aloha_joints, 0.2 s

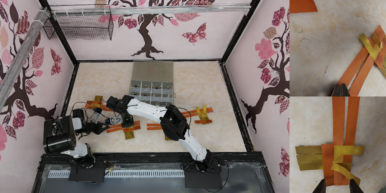R joints 63 131 114 -68 0 -42, 208 108 74, 4 7 -100, 96 26 5, 29. L joints 18 83 19 -17 50 34, 206 239 15, 32 -69 -65, -44 -72 54, 0. Camera -180 -25 995, 53 3 -85, 3 -100 -2
[0.309, 1.440, 0.327, -0.302, 0.872, 0.585, 0.00, 1.108, 2.293, 1.982, -1.188, 0.001, -0.735, 0.33]

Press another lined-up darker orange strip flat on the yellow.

[0.311, 1.450, 0.314, -0.317, 0.807, 0.587, 0.00, 1.130, 2.406, 2.069, -1.266, 0.005, -0.697, 0.00]
